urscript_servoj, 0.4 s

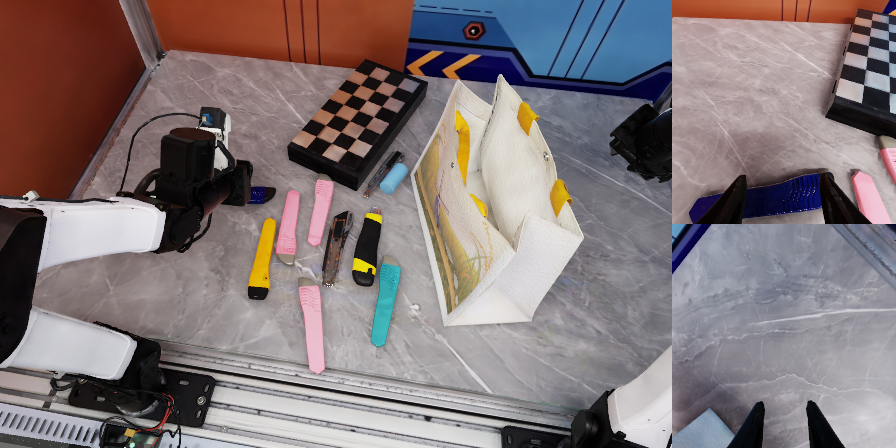R joints -10 106 86 -42 -2 32, 454 -385 133, 48 -6 -87, -60 -75 -28, 33. L joints -10 78 27 18 -8 -8, 364 260 90, 84 -2 -54, 0 -100 4, 54. Camera -120 3 687, 55 9 -83, 16 -99 0
servoj([-0.1773, 1.8567, 1.5091, -0.7314, -0.0304, 0.5641]) # right
rq_move(167) # right
servoj([-0.1720, 1.3638, 0.4723, 0.3174, -0.1362, -0.1317]) # left
rq_move(111) # left

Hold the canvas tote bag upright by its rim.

servoj([-0.1411, 1.8199, 1.6795, -0.9397, -0.1458, 0.3610]) # right
rq_move(170) # right
servoj([-0.3142, 1.3285, 0.6814, -0.1293, -0.1266, -0.2877]) # left
rq_move(115) # left
